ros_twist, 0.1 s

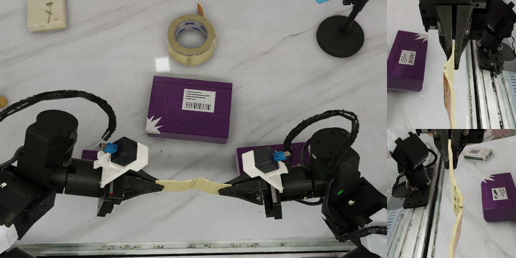R 145 -56 159, -5 98 -20, 98 1 -22, 2. L 148 62 187, -6 -93 -36, -98 -1 20, 2. Camera -1 5 851, 35 -1 -94, -2 -100 0

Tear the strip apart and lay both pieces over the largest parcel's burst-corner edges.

right_twist: {linear: {x: 0.015, y: 0.005, z: 0.046}, angular: {x: -0.17, y: 0.65, z: -0.31}}
right_gripper: {position: 0.000}
left_twist: {linear: {x: 0.034, y: 0.005, z: 0.036}, angular: {x: 0.17, y: 0.44, z: 0.50}}
left_gripper: {position: 0.000}
